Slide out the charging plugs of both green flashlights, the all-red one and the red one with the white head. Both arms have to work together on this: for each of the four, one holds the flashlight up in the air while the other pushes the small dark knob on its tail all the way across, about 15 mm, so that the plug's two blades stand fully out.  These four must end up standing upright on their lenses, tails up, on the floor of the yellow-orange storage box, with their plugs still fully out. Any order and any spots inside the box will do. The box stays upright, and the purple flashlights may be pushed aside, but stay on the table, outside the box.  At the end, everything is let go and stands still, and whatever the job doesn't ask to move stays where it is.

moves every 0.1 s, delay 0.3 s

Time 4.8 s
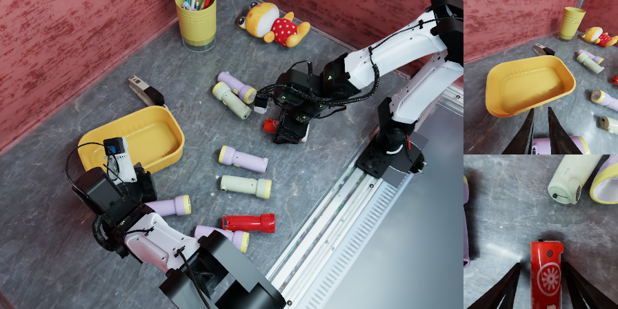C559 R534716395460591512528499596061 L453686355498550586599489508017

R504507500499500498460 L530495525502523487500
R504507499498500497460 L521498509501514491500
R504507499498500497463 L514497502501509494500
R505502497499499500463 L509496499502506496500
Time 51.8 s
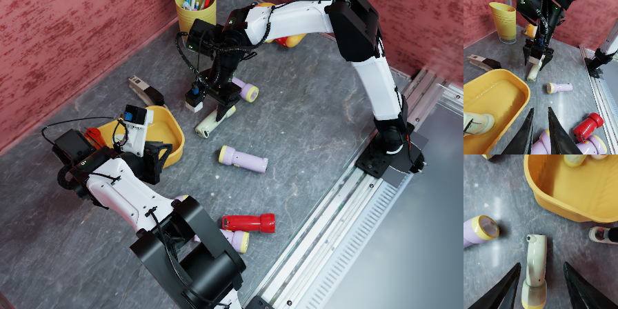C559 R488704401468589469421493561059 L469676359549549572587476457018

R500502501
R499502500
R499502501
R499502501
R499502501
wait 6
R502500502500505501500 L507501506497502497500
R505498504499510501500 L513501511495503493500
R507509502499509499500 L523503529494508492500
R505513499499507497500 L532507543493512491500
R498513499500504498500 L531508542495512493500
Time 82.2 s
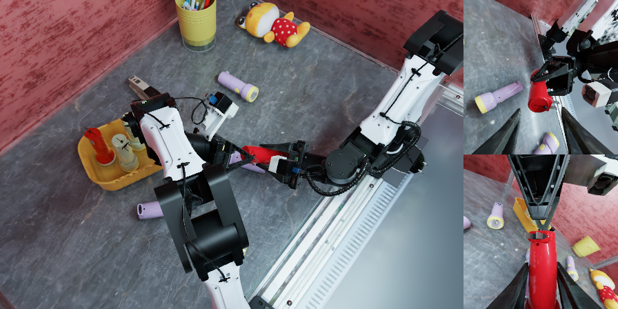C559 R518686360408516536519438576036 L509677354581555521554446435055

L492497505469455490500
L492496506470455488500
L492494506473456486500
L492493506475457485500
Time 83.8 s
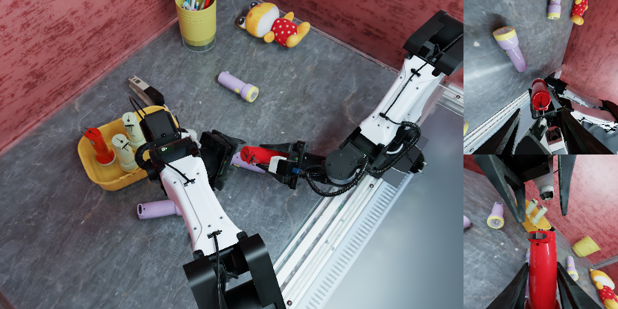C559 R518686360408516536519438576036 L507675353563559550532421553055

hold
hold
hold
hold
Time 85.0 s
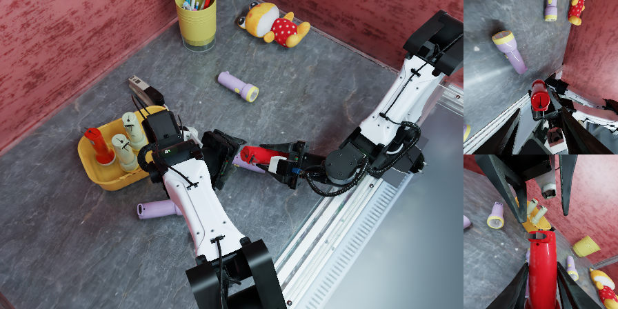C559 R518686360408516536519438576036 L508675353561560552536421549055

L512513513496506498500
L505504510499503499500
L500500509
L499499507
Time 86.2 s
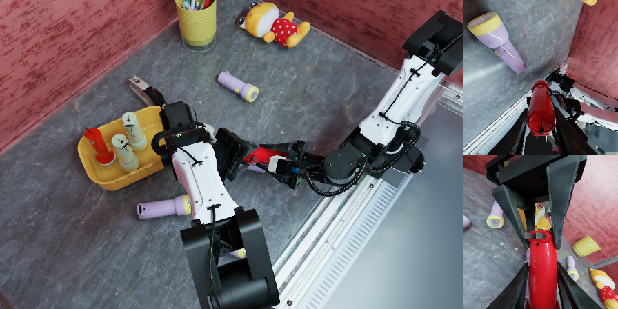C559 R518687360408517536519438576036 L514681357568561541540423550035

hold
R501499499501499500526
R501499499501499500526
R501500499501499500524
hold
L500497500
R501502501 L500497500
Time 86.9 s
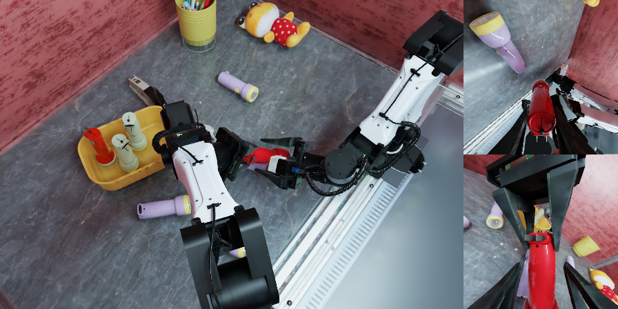C559 R518686360408516536519438576060 L514682357567562541539424552035

L500497500
R507500497499497500500 L500498500
R513498494498495501500 L500498500
R530490485495487503500 L501497500
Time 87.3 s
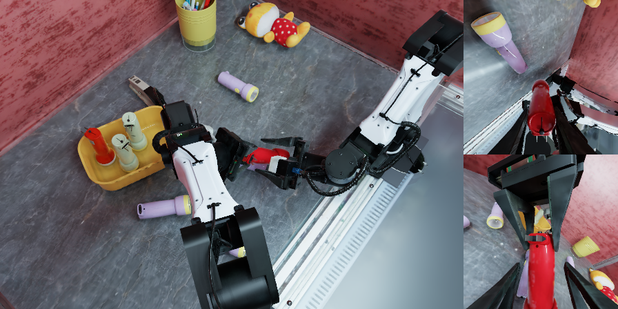C559 R518686360408516536518438576061 L514682357567562541539424553035

R543482477492481506500 L501498500
R544471468487478509500 L493499501503501506490
R537466464485479510500 L484500501504500513490
R522471471488486507500 L468493505507498524490
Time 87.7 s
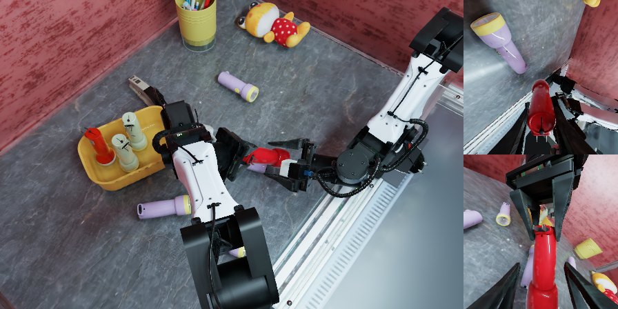C559 R525686357405516527512439578061 L514682357567562541539424552035

R513477479492492505500 L454487506508497532490
R504487491496497502500 L437474509509496541490
R501491496 L427467509509495546490
R499491499498501502500 L421468507503497549490
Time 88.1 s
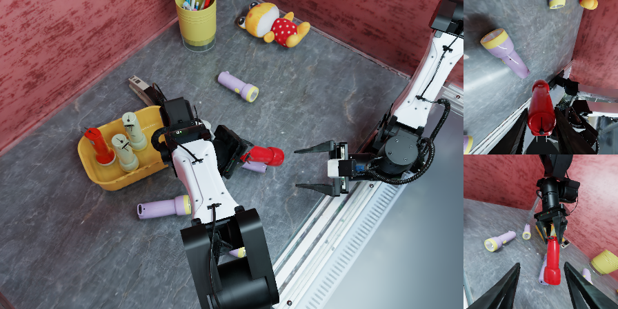C559 R536676345400508502498451587061 L510681359560567543549427547035

R498492499 L418473503497498550490
R498492499 L418483507490500547490
R499493499 L419497512483501543490
R499494499 L430519517478503534490
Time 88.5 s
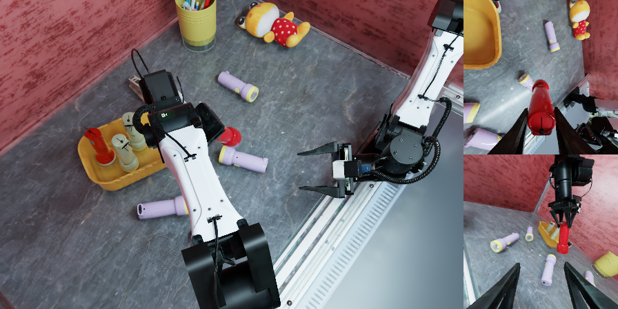C559 R537676344400508500496452587061 L491668365527579555575447540035

R499494499 L442531519477504527490
R499496499 L461532512480503518490
R499498500 L474528505484502512490
L485517496489500508490
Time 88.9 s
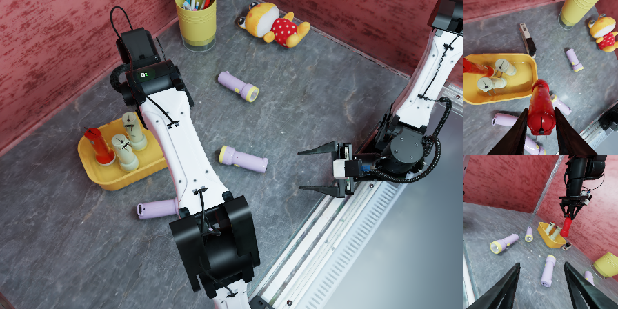C559 R537675343400507500497452588061 L470663375496587549590482539035

L490508494493499506490
L492505494495498504490
L493505495496498503490
L493505496497498503490
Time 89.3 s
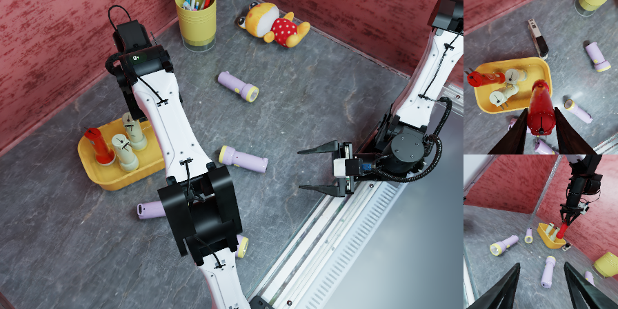C559 R537674343400506500497453588061 L463670379489591539593495537035

L494507496496498503490
L495507497497498502490
L497507497497499501490
L498505498
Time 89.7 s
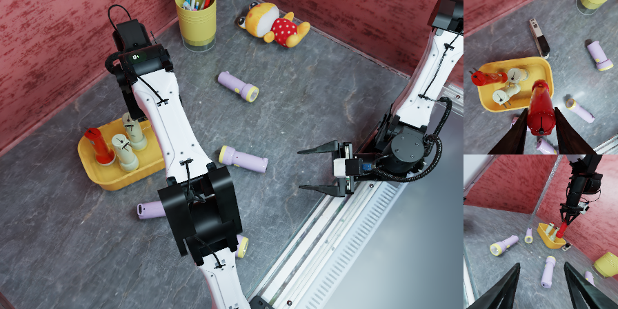C559 R537674343400506500497453588061 L462670378488592538593497537035

L499503499
hold
hold
hold
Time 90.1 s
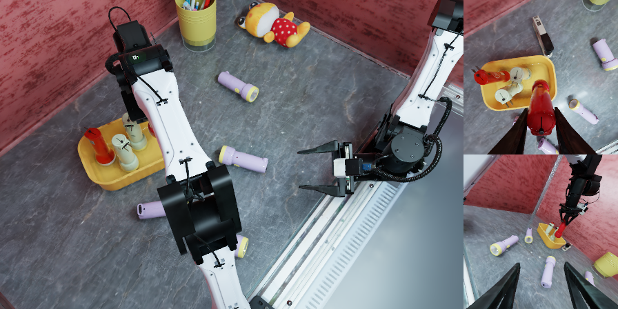C559 R537674343400506500497453588061 L461671378486592536593500538035

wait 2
L501507496496500498490
L501515492493500495490
L498531499489500494490
L495543506488500493490
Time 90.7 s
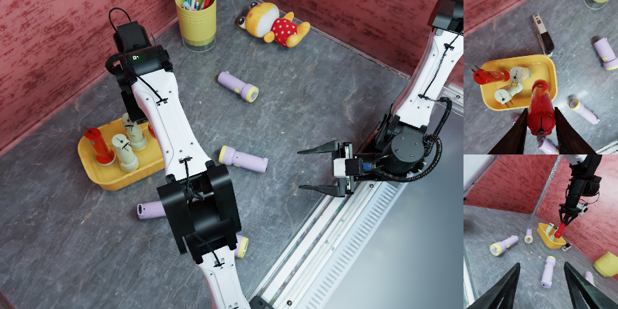C559 R537674343400506500497453588061 L461672377486593535593500538035

L495543509490500494490
L497538505491500495490
L499524501494500496490
L499513502497500497490
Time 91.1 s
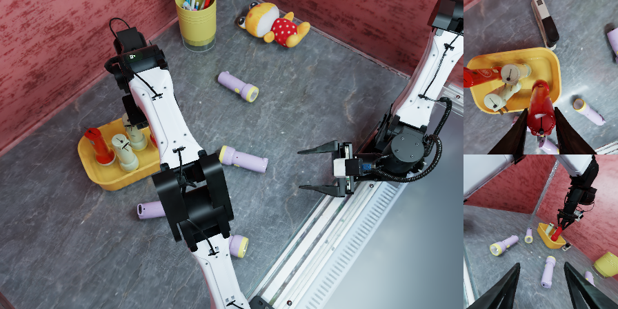C559 R537674343400506500497453588061 L460682378490596525593500538035

L499508502
L499510501
L500510500
L500509500
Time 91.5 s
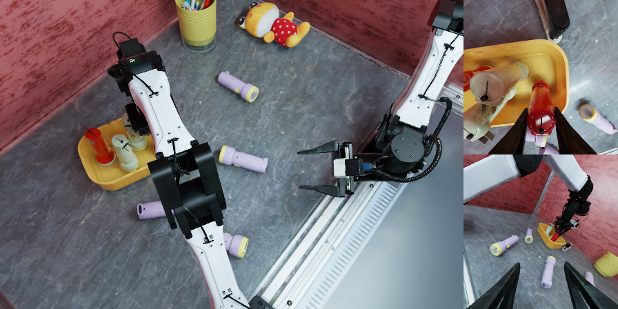C559 R537674343400506500497453588061 L459691380493598518593500538035

L500509500
L500509499
L500509499498500498518
L500509499498500498518
L500509499498500498516
L500504500
L500497500
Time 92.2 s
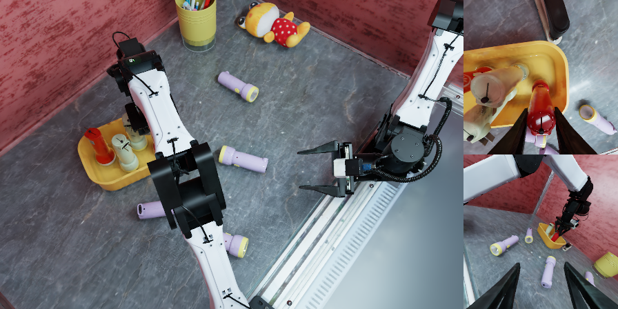C559 R537674343400506500497453588061 L459692380493598518593499537043

L501495500
L500489500502500501500
L500484500503500501500
L500469500507500503500
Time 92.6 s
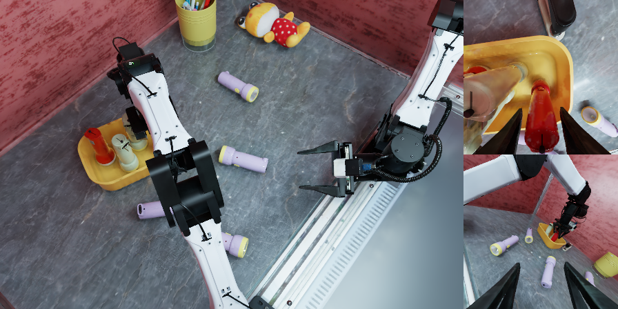C559 R537674343400506500497453588061 L459695380495599516593499537052

L500453501510500504500
L500438501514500506500
L499428501516500507500
L500437500514499506518
L500450500511499505518
L501470497506499503510
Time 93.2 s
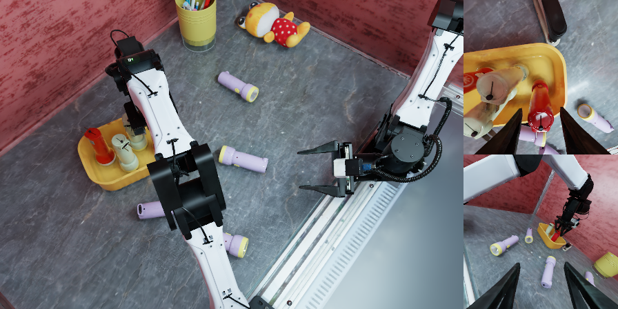C559 R537674343400506500497453588061 L459687380493597522593498537052

L501482497503499502500
L501485496503500501500
L501485497503499501500
L501485497503499501500
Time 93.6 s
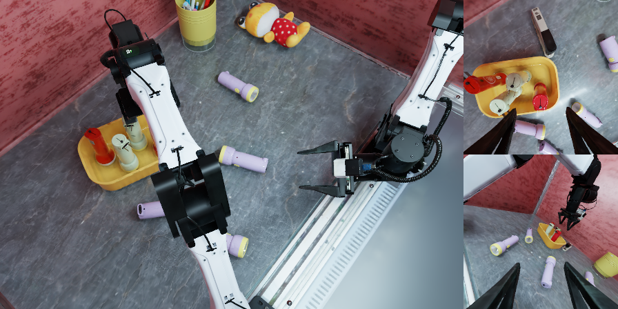C559 R537674343400506500497453588061 L459676381489595531593499537069

L501485497503499502500
L501486497503500502500
L501489497
L500496499
L500503500
L499507501
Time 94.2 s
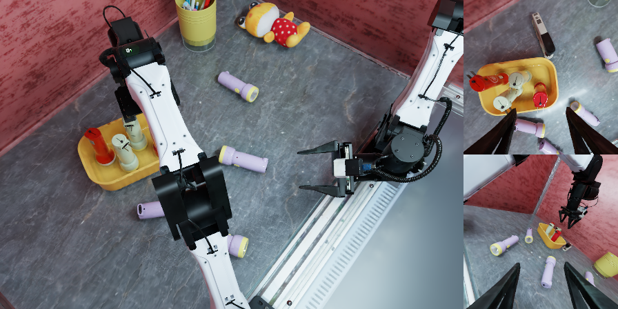C559 R537674343400506500497453588061 L459673381488594533593499537069

L499507501
L499505502
L500504502
L500504502
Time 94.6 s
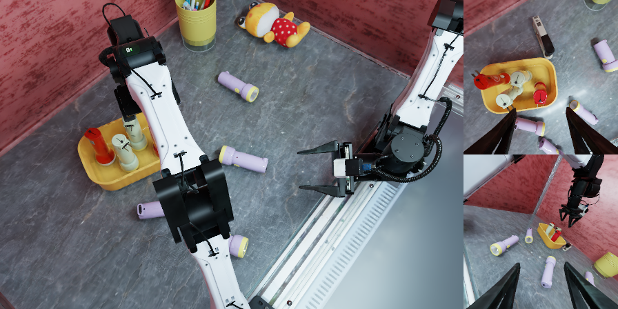C559 R537674343400506500497453588061 L459671380488593534593499537069

L500504502
L500503502
L500503501
L500503501
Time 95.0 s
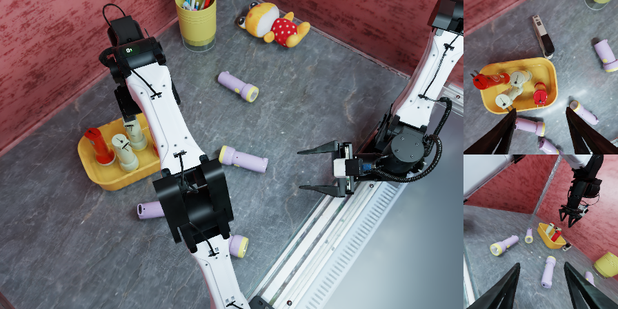C559 R537674343400506500497453588061 L459672380488593534593499537069

L500503501
L500503501
L500503500
L500502500
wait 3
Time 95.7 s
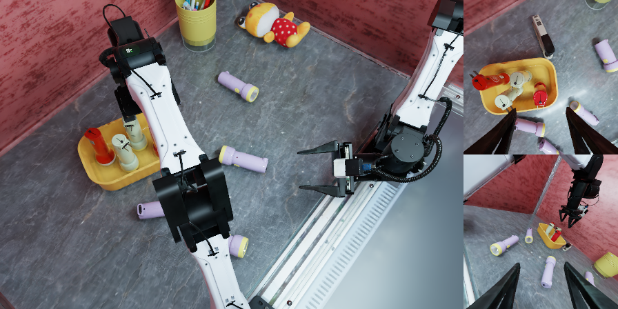C559 R537674343400506500497453588061 L459672380488593534593499537069

hold
hold
hold
hold
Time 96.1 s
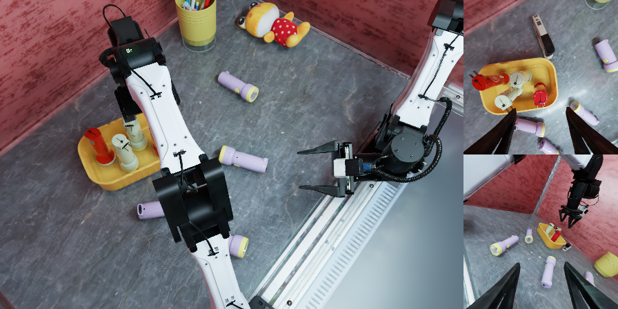C559 R537674343400506500497453588061 L459672380488593534593499537069

hold
hold
hold
hold
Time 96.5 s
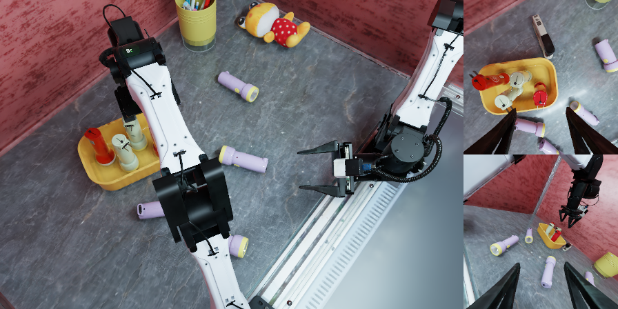C559 R537674343400506500497453588061 L459672380488593534593499537069

hold
hold
hold
hold
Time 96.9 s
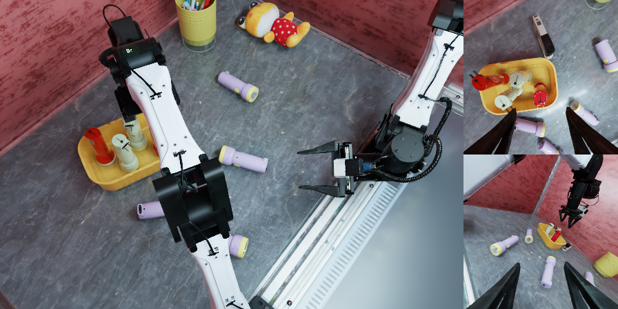C559 R537674343400506500497453588061 L459672380488593534593499537069

done
